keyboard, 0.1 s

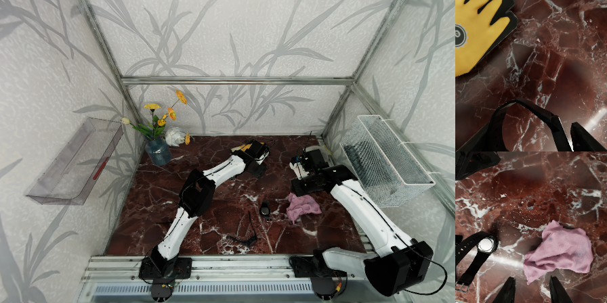R 291 694 380, -9 93 34, 96 0 27, 32. L 151 798 548, 36 85 39, 74 0 -68, 71. Camera 880, 0 77 64, 100 0 0

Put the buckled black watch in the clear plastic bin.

L> f1 x29
